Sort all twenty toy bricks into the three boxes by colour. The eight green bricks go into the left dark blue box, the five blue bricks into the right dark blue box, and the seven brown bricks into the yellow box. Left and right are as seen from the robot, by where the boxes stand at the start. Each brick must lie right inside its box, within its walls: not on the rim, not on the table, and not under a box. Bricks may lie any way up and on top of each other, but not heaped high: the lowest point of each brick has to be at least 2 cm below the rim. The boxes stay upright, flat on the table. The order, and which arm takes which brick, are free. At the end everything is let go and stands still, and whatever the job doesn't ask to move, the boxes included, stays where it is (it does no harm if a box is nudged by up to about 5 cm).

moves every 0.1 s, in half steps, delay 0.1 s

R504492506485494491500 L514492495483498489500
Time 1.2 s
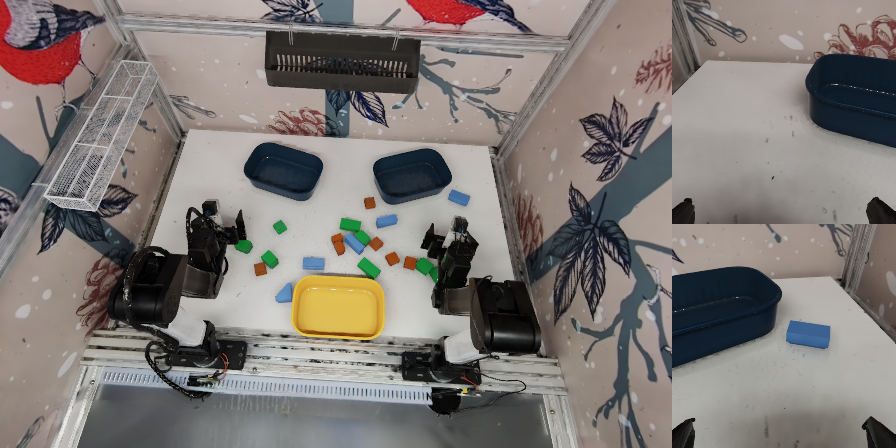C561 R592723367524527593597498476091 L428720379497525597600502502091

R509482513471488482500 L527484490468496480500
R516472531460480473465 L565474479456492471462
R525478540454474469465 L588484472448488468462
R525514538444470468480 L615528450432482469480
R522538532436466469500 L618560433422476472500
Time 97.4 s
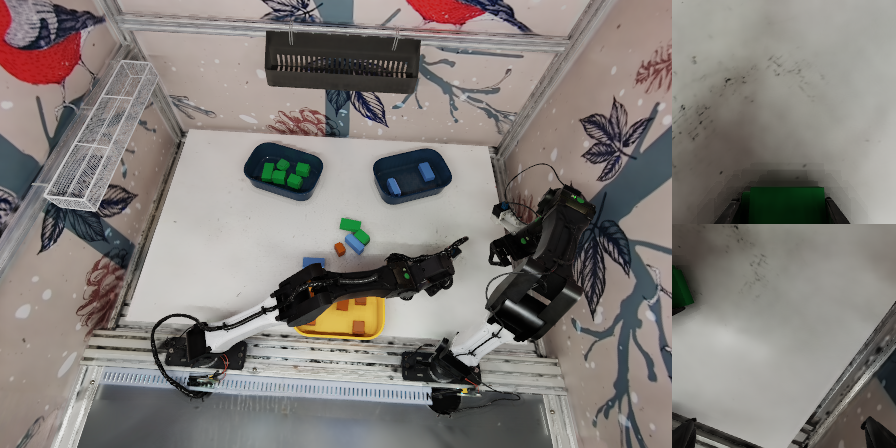C561 R622711339492600504592506538090 L586742342559569542557502418042

L500500498500500502460
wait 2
L500468494
L501438486
L494392494500498500490
L486352505500494498490
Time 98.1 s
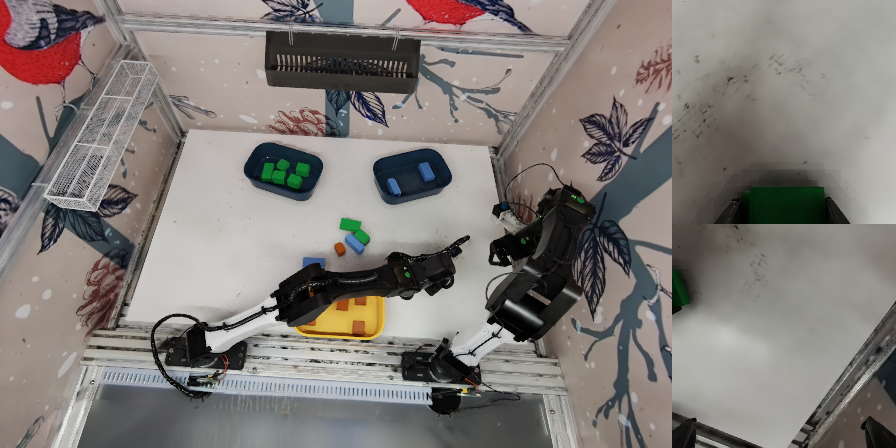C561 R622711339492600504592506538090 L586739342557571542557503418042

R490494503502486498500 L456338529498488500490
R482486503502472496500 L429328551498482498490
R456484507502460496466 L393352580498478500490
R437482511504454494466 L371372606498476498490
R407486511504450494481 L360410614498476498490
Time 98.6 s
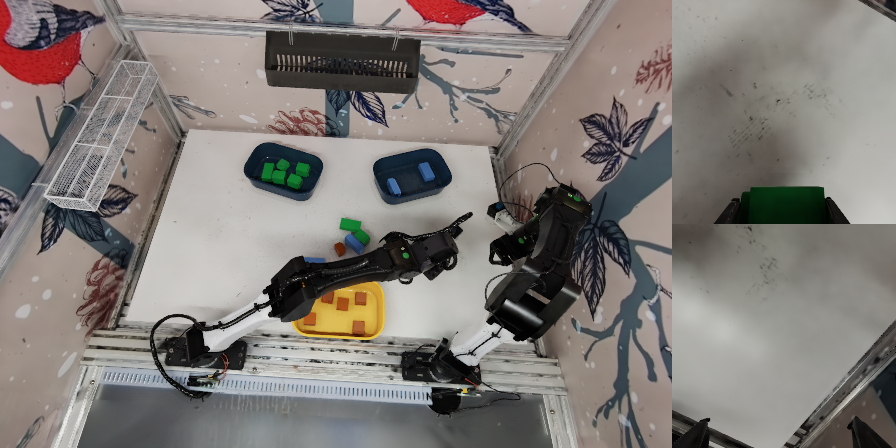C561 R619712340491600503587506549066 L577721350552573544562503422042

R391488512503452492500 L366438610500478498490
R383490516505454492500 L377452601502482496490
R381494523507456491500 L389454596503486492490
R383496524507460491500 L391444596505486490490
R385498524507462491500 L391434602507486487490
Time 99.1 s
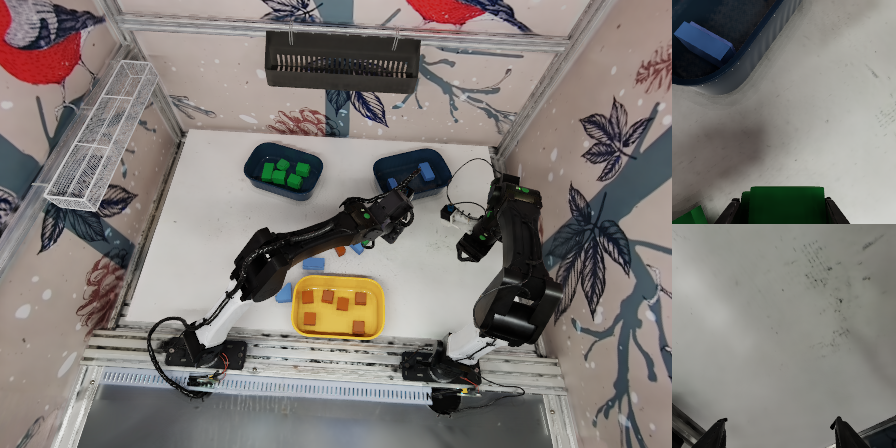C561 R592712344492600499562506579057 L545721376537579549576505435042

R386498526507464491500 L389428604511486487490
R386498526507466491500 L389432602511488489490
R386500526507466491500 L389438600511488491490
R384502530508466493500 L391442600511488491490
R384504536508466493500 L389444598512488493490
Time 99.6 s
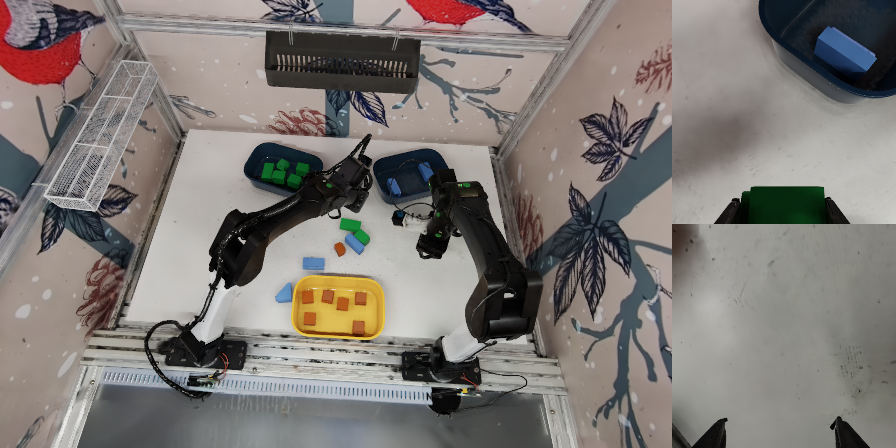C561 R569714346494600499537503593057 L523719397531578554584504446042

R383502543508466495500 L387444598512488493490
R381500543508464495500 L387444598512488493490
R379502541508464495500 L391442602512488493490
R378504537508464495500 L403458597514488495490
R378508533508462495500 L414490588510488497490
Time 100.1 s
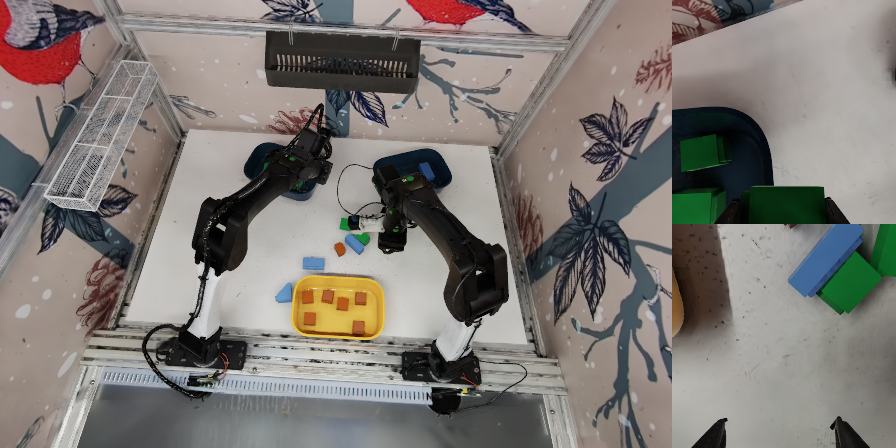C561 R543716352497600498510502600057 L496714418525575561591504458042

R382512533506460496500 L440524558504490500490
R384514530504458496500 L465534543504490500490
R403526523504458494500 L490510525506494498490
R421536518502456494500 L505486518510498495490
R453540509502454494500 L509476511510498495490
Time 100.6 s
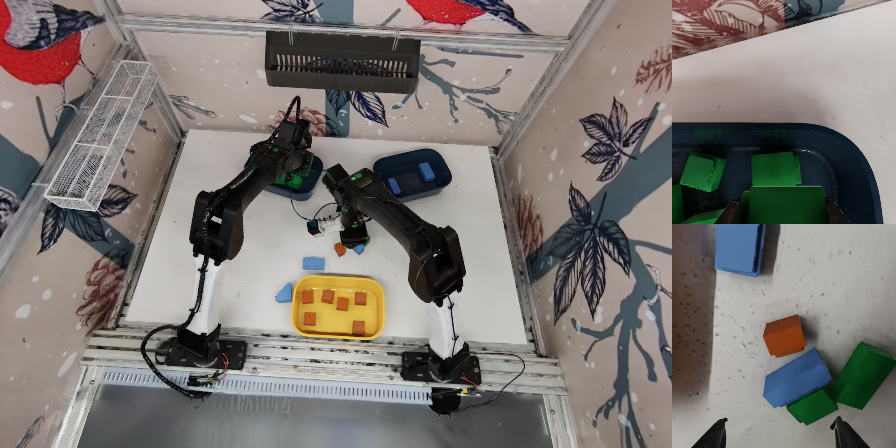C561 R517723358498600499480501598057 L484720428518576562594505466042

R471540512502454494500 L509478509510498495490
R487522511504466498500 L509480507508498497490
R491508511506478500500 L507480508508498497490
R493500509506488500500 L504484504506498498490
R494498506506492498500 L504486504
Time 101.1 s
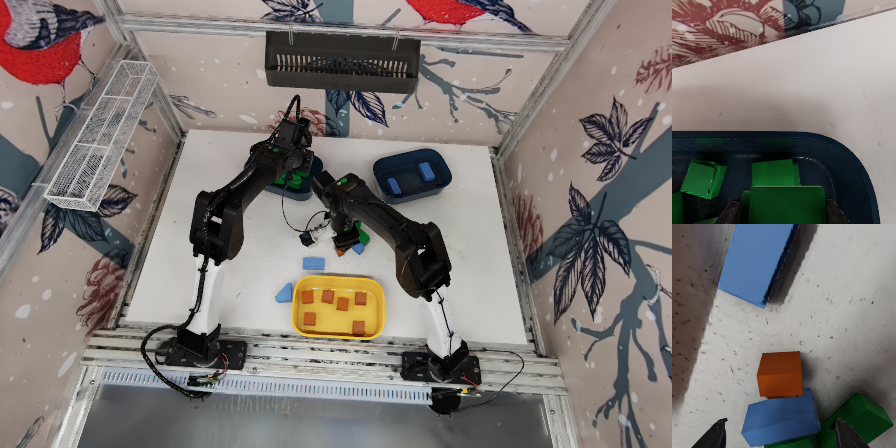C561 R514728359499600498462502593057 L484719430519574564594505466042

R496498504504496498500 L504488500
R496498502 L502490498
R496498502 L500492498
R496498502 L498492498
R496498504 L498494498
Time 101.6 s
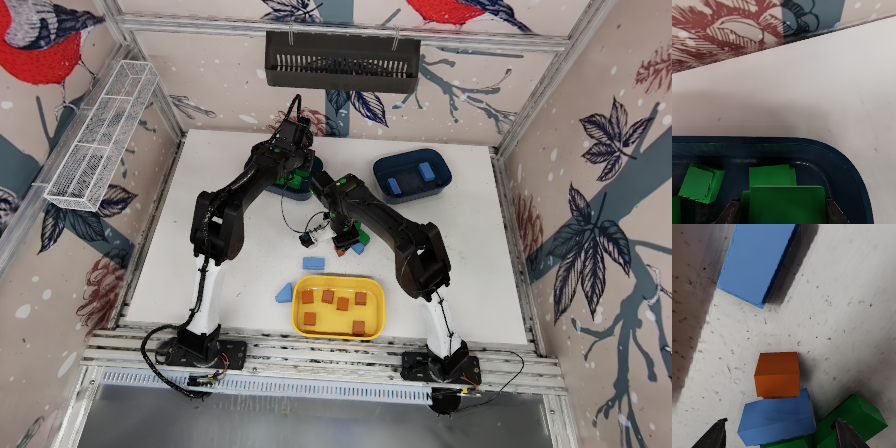C561 R514728359500600499460501592057 L485718430519573565594505467042

R498498504 L498494498
R498498504 L498494498
L498492500
L498492500
L498490500
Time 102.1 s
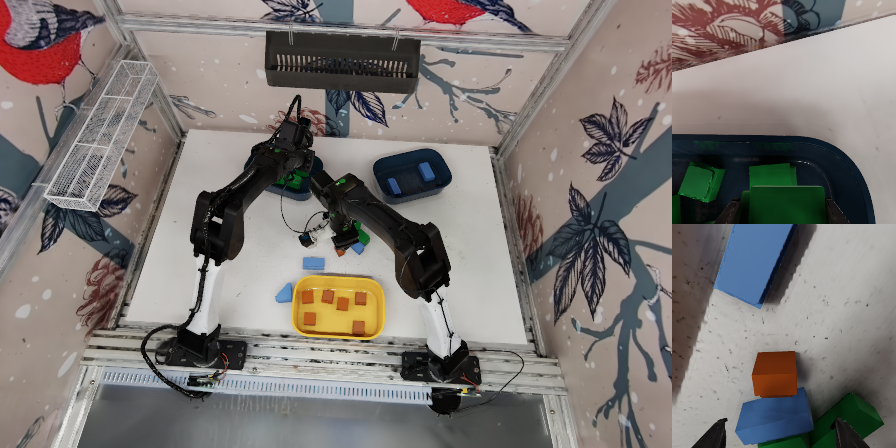C561 R514728359500600500460501592057 L485718430519573565594505467042

L498492500
L498492500
L500492500
L500492500
L500494500
L500496500
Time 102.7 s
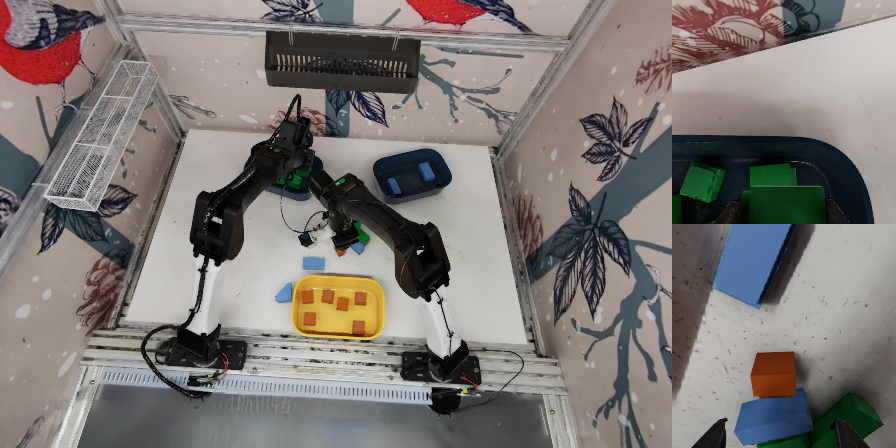C561 R514728359500600499460501592057 L485718430519573565594505467042

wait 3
R502514494500496500500 L502514500
R501526490500490500500 L502526502
R501554490500490500500 L502556502
R501574490500490500500 L502578504
R498568496502492502500 L502580506
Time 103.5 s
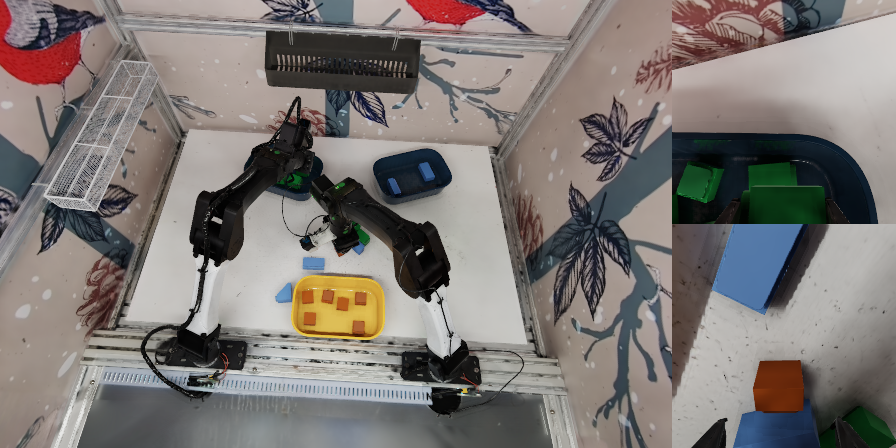C561 R514733358501600498458502591057 L485721429519573565594505467042

R494556502504494502500 L505570510
R492534505504496502495 L505552514
R494520500502498502495 L505550510
R498512496 L502552506
R501512492 L502556502494500502490
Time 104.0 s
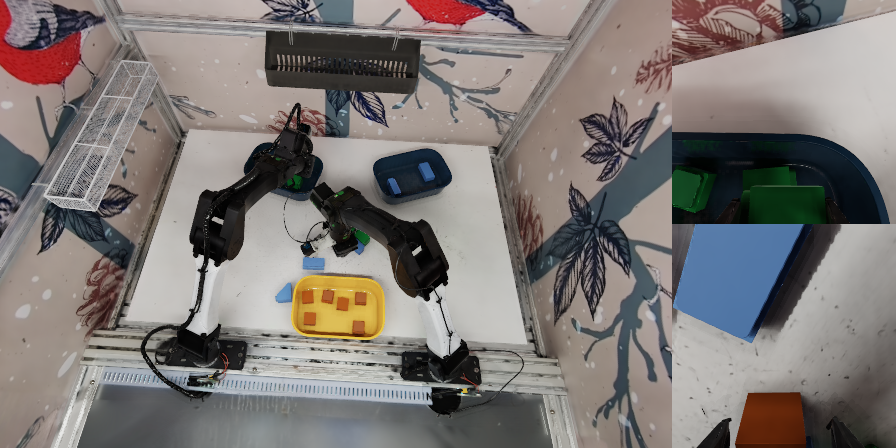C561 R514740359500600500457500590053 L485723430520570568594505467042

R503512490 L500558500492500505490
R503512490 L500560500492500505490
R503508490498498498495 L498556498492500505490
R500502496500498500495 L498542498492500503490
L498518498
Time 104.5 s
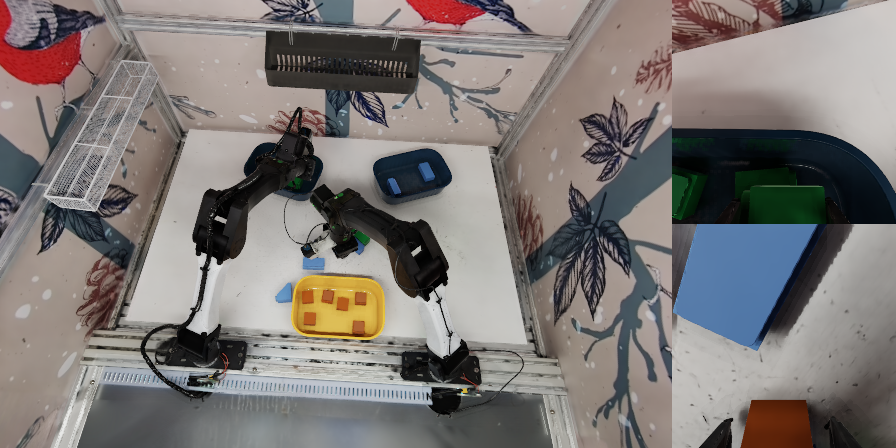C561 R514742358500600499456501590048 L485731430519573565594505467042

hold
L502490502
L502490502
R500498500500500500460 L502490502502500500514
R500498500500500500460 L502490502502500500512
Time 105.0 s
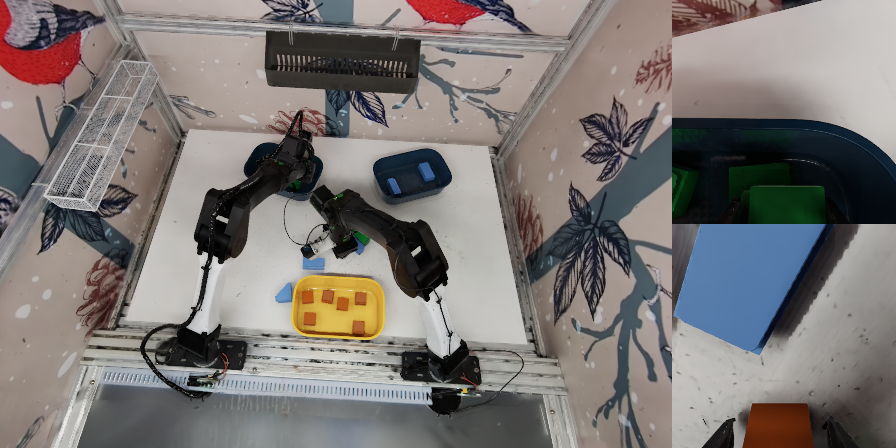C561 R514742358500600499456501590030 L485732430519574565594505467042

R500498500500500500470 L500490502502500500511
R500498500500500500470 L500490502
R500498500500500500470 L500492502
L500490502
L498466500
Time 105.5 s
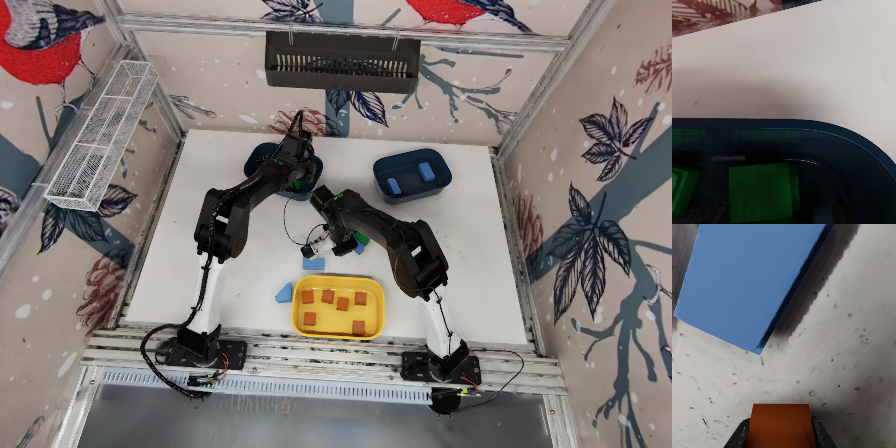C561 R514742358500600499456501590030 L485732430519574565594505467053

L498442500
R502474498 L502414494
R502448498 L503394488
R499402490500506502490 L519400459492500499535
R495362484504512506490 L535410433484498497535
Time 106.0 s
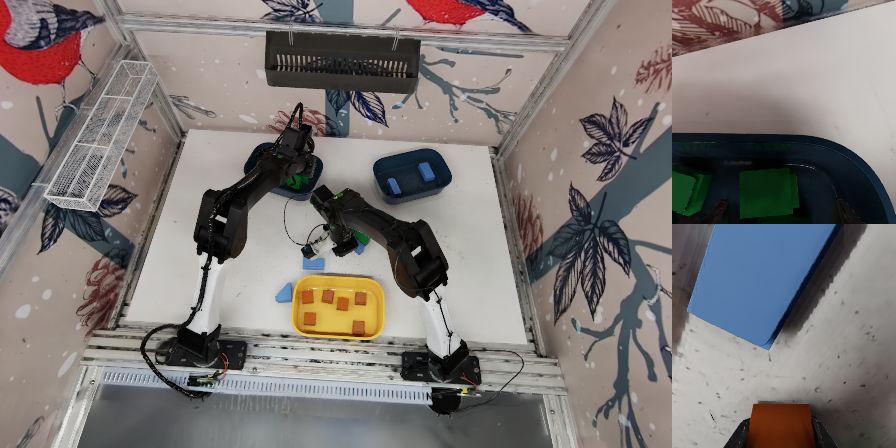C561 R514739358501600498456502590030 L486723430519574565594505467068

R492348444507522510490 L561434401476498498519
R491348404507532512490 L573458378470496498500
R486384363503538512490 L574480364466494500500
R484428339499542510490 L570488363466490500500
R484470331497546510490 L563488367468488500500
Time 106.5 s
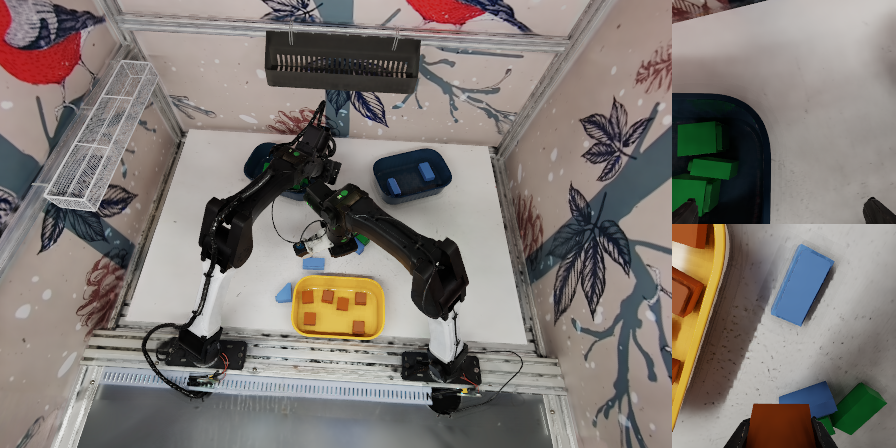C561 R510715340495600504466494594030 L503716411520583552594499465087

R478490335499550512490 L559486371470486498500
R472498358503554518490 L557490376470486498500
R465500378506556522490 L557498378470486500500
R468502420506556524490 L547522394468486500500
R472504452506558524490 L536554409466486502500
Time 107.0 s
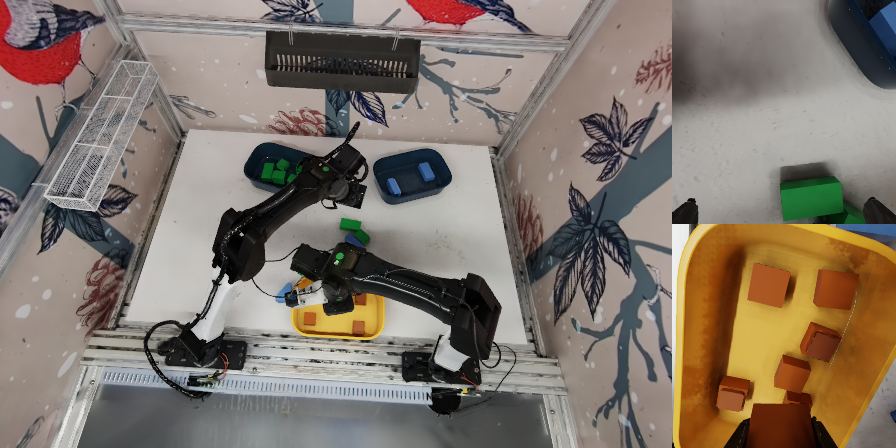C561 R508716306494600503486496599030 L519715388520590539595493468087

R477498488506546522490 L513582437462486507500
R480492505505534518490 L499598458460486507500
R481486513507520514490 L490582473467490508500
R485486511505514512490 L486556477474494506500
R487486509505510510490 L487528483482496503500
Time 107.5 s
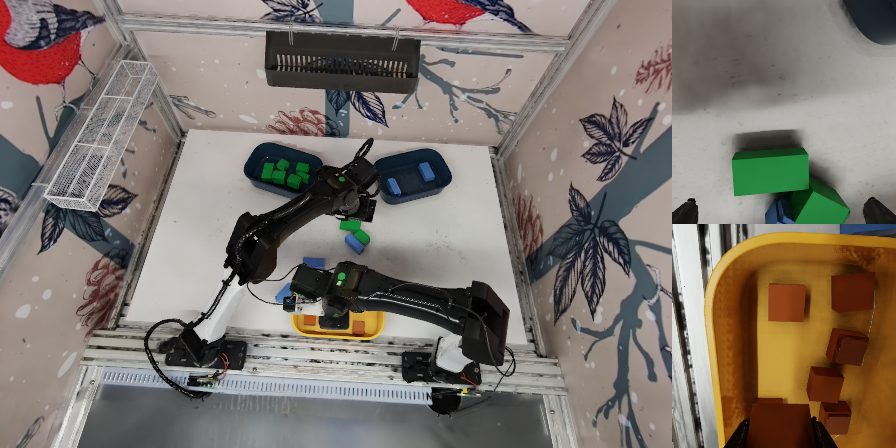C561 R507718303490599505503495600030 L523726381517595527596490475087

R489486509505508510490 L489516487488496503500
R490488507505504510490 L487518487488498505500
R492490507505502508490 L487520485488498505500
R496496502 L487520487490498505500
L491520491492498505500
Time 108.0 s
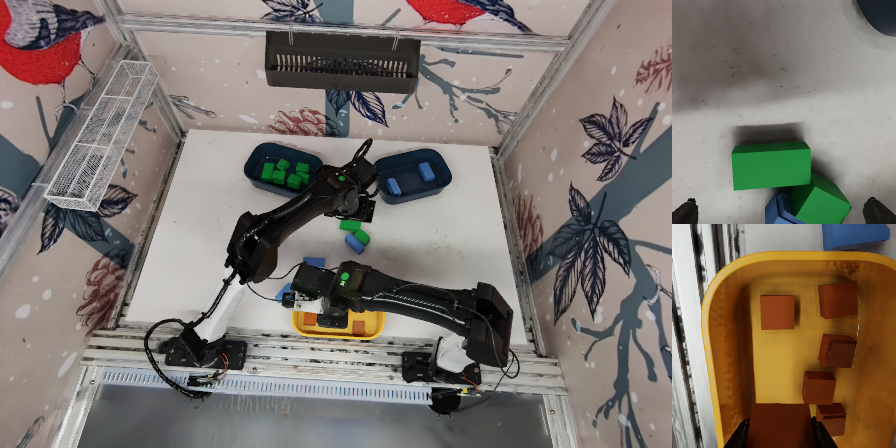C561 R505716305485599508507493600030 L522726380517595524596489476087

R502504500 L494518494494500504500
L496514496
L498506498
L500496502
L502492502
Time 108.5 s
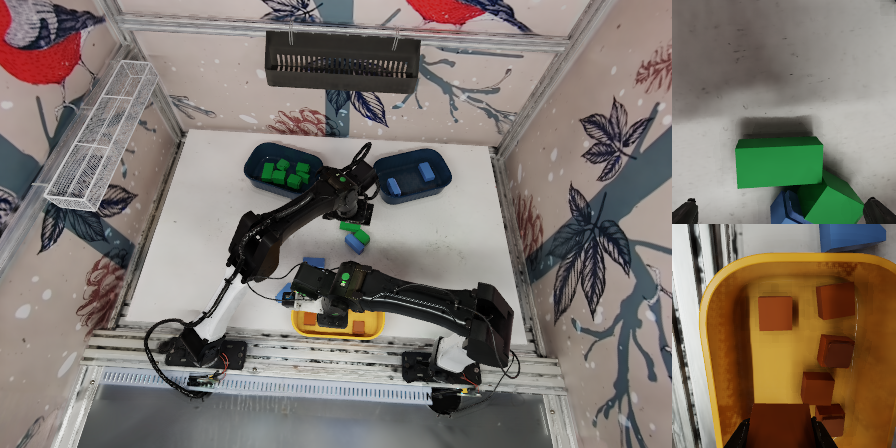C561 R505716305485599508507493600030 L521729379514597521597491477087

L502492502
L502492502
L502492502
L502492502
L502492502
L502494502
L502494502
L502494502
L502494502
L502494502
L500494502
L500494502
R500514500 L501506512
R500526500 L501518520
R498560500 L504546524
R492586505 L506578522
R486598507 L505594512
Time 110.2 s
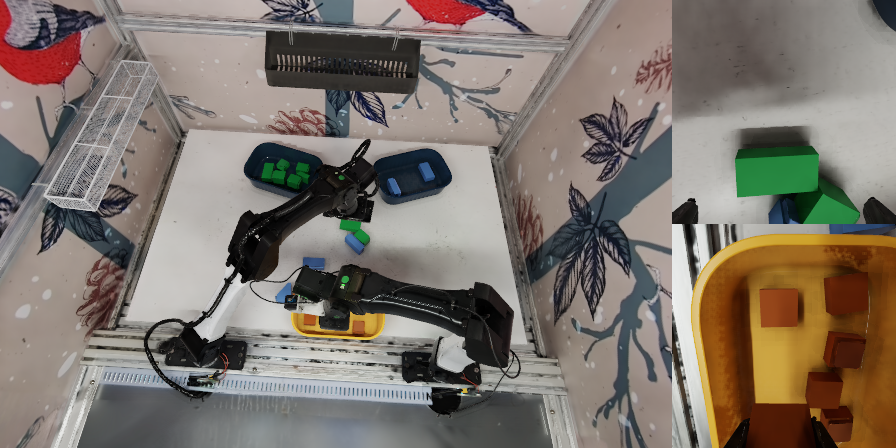C561 R507722304488599507506493600030 L522728382517596524597489477087

R479596510 L500602502494500506500
R471572512503500508490 L498580498494500506500
R471550512503500510490 L498556498496500504500
R473524512503500510490 L498540498496500502492
R479512510503500508490 L496538496494500504492
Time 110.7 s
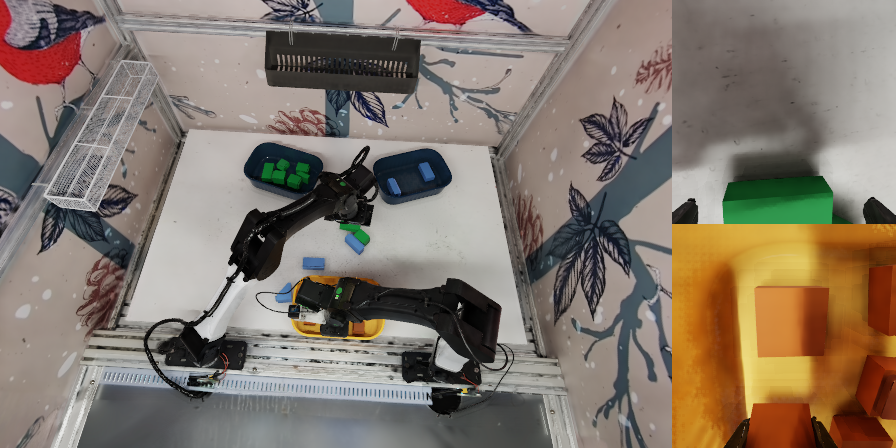C561 R507738304488599507506494600030 L523737384518595525597488477084

R484506507 L494538494494500506495
R490506505 L493538492494500506500
R494508504 L493536492494500504500
R496508504 L494530494494500504500
R496506502 L496518496496500502460
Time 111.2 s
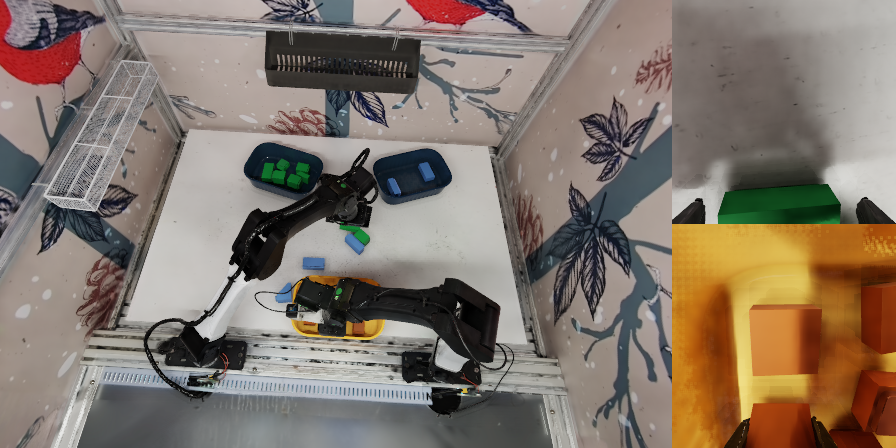C561 R505738304486599508506493600030 L522741383516596523597490477080

R498504500 L498506498498500500460
L500496500500500500460
L500496500500500500460
L500496500500500500460
R500500500500500500514 L500496500
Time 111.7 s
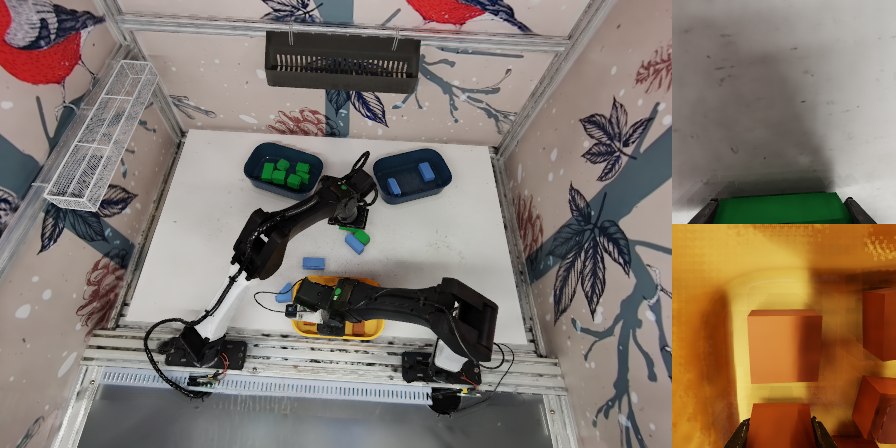C561 R505739304486599508506493600030 L522742383515596522597490477064

R500500500500500500512 L500496500
R500500500500500500511 L500496500
L500496500
L500496500
L500496500
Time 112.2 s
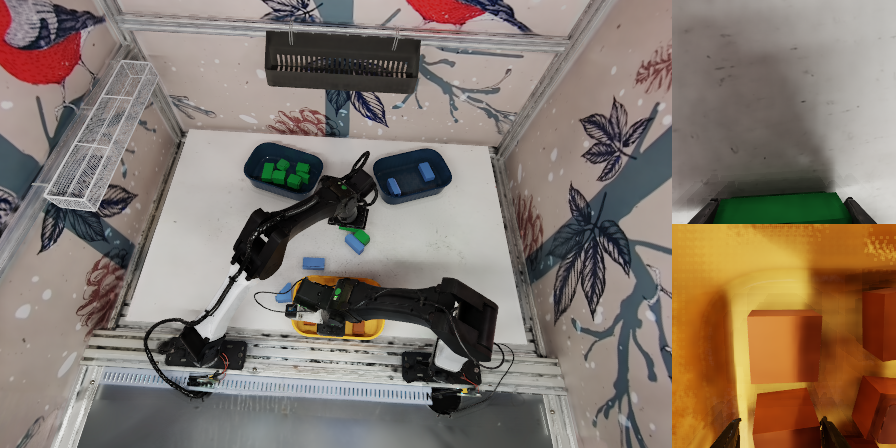C561 R505739304486599508506493600042 L522742383515596522597490477064

R500484500 L502468496
R502468500 L503442492
R502440500 L498400498504502500490
R498412500 L488370501508502499490
R494396506500500502500 L457360515512504501490
R499396510500500500500 L424358530514506503490
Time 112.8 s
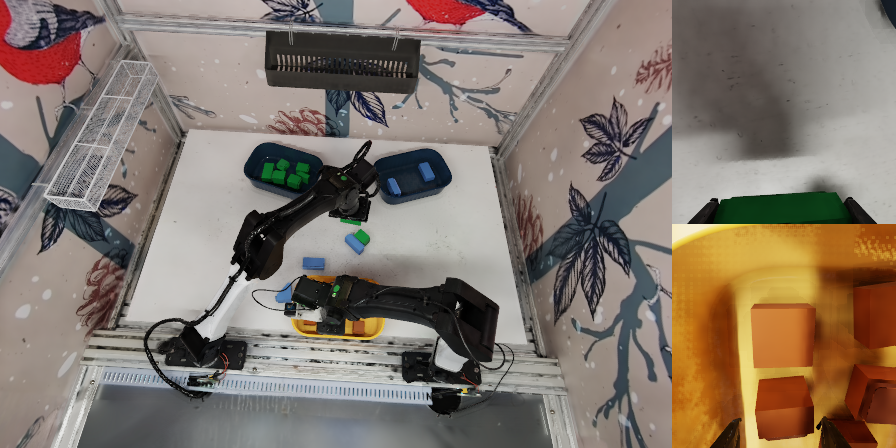C561 R504731305487599508506493600042 L522728384516596524597489476064

R502414530498500494512 L386374554518506505490
R504430552495500490512 L365384574522506502490
R498450582493500488507 L358410582526508502490
R491470597491498485500 L360440582526510504490
R487484603489494485500 L372462585526514502490
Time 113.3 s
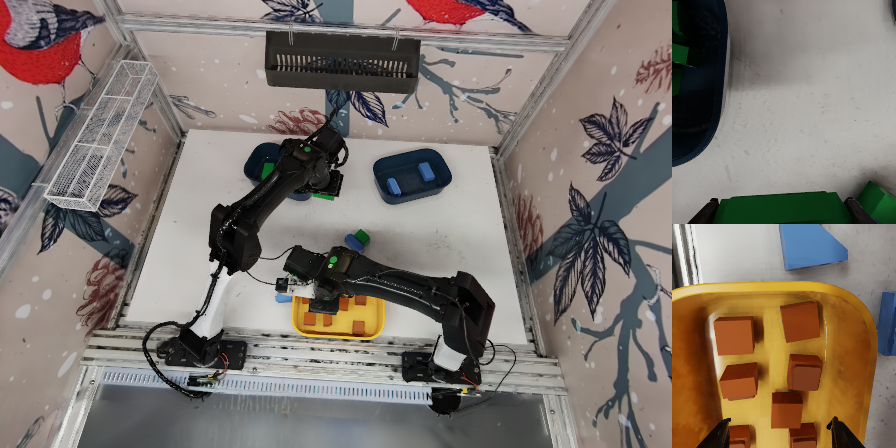C561 R500719319489599508509493599053 L495713398513594530597494476064

R485488601489492487500 L382468591528516500490
R485494597489492489500 L386464594530516498490
R485498593489492489500 L387454596534516498490
R489520573489492489500 L398458590536518497490
R494538555489492489500 L408468583536518499490
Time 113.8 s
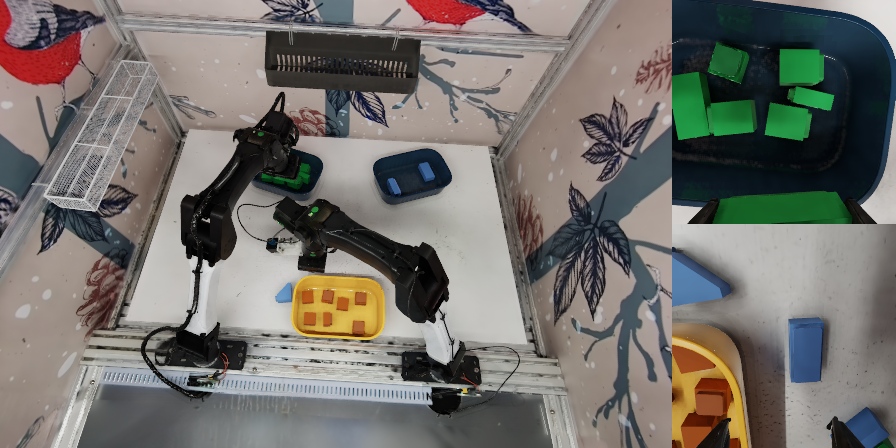C561 R494720344494600506508495600053 L467715415511592539597499474064

R506546522487492487500 L440480562534518500490
R504544506489494489500 L468480550534518500490
R504522496491496493500 L497470536530516498490
R504502496496498496500 L514452527528512496490
R502490496 L520436525528508494490
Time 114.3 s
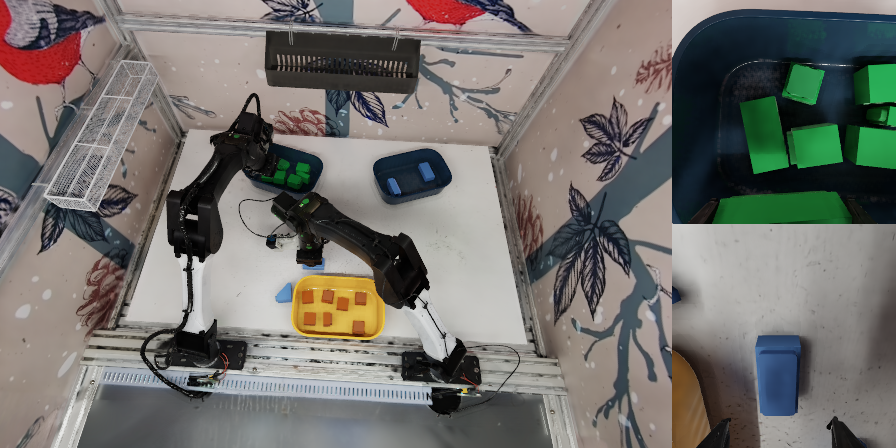C561 R494729347500600501505499600053 L455722422512589544595503468064

R502488496 L517440519524506494490
R502488496 L515442513520506495490
R504490496 L515446511518504495490
R502492496 L513452509516504497490
R504496496 L510468505510502497490
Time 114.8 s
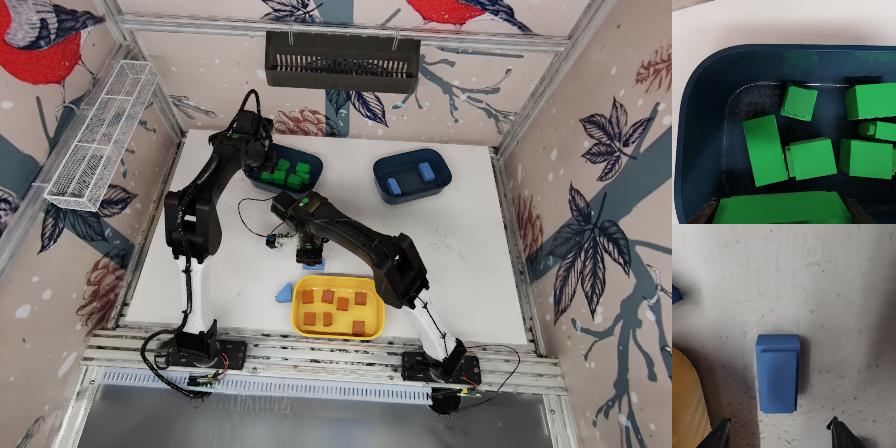C561 R494728347500600501504499600053 L456716424514585551594504467064

R502498496 L508488503
L504508500
L500512498
L498512498
L498512498
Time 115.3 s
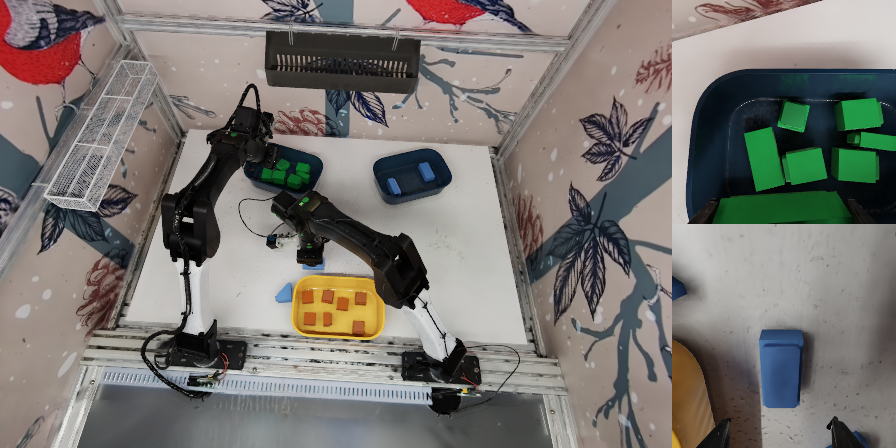C561 R494728347501600500504500600053 L457713424516583553594504466064

L498512498
L498512498
L498512498
L498512500
L498510498
L498510498
L500510498
L498510498
L498510500
L500510500
L500508500
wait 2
L500496502
L500496502
R500514502 L502512502
R502528502 L506526504
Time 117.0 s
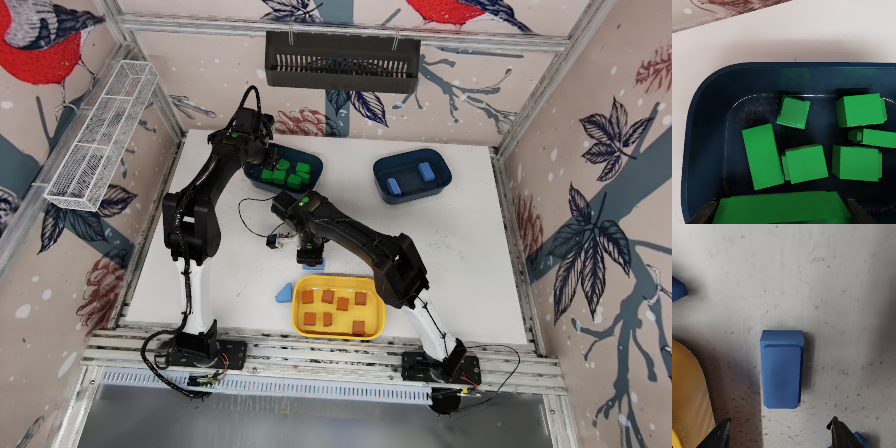C561 R494728347501600500504500600053 L457714424515584552594504466064

R502558502 L506558506
R506584500 L506584506
R504578502 L509582507
R498566504 L509566511
R496538506 L509526517510500499490
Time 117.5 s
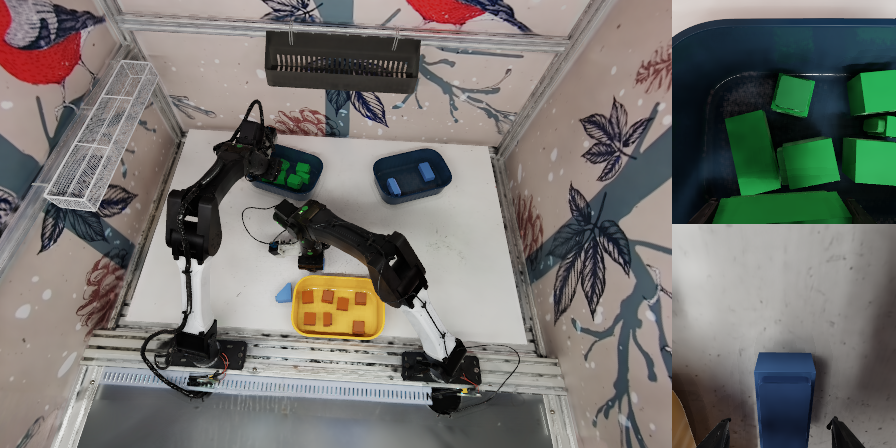C561 R495739346502600499504501600053 L457729422515587548594503466064

R500520504 L507500520512500497490
R504510502 L505490516512500499490
R508510497 L505492510508498499490
R510508495 L502496506
R510508495498500498495 L502496506
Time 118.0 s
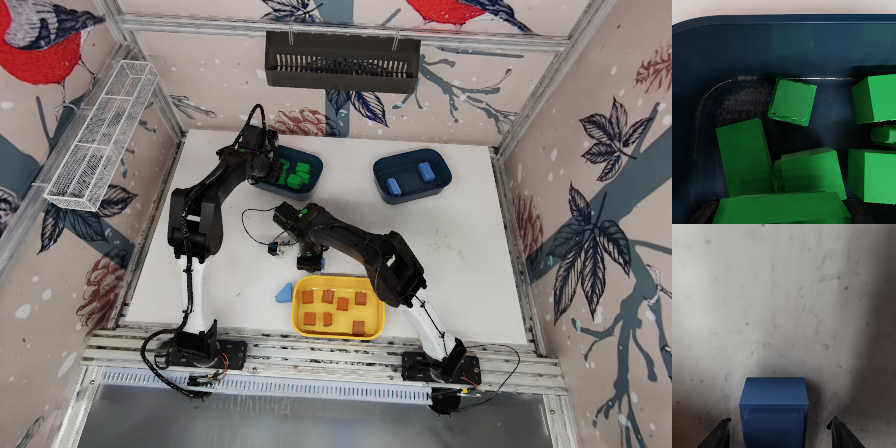C561 R493741347500600501504499600053 L458730424516585551594504465064

R510506497498500498495 L502496504
R506500500 L502496502
hold
L498494502
R500496498 L496494502
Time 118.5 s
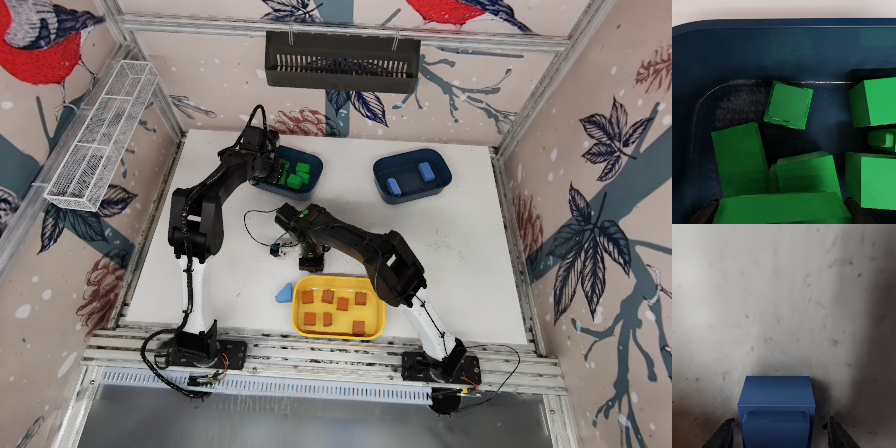C561 R495742347501600499504500600049 L459730424516584552594504466064

R498496500500500500460 L498494500502500500514
R498496500500500500460 L498494500500500500512
R498496500500500500470 L498494500500500500511
R498496500500500500470 L498492500
R498496500500500500470 L498494500
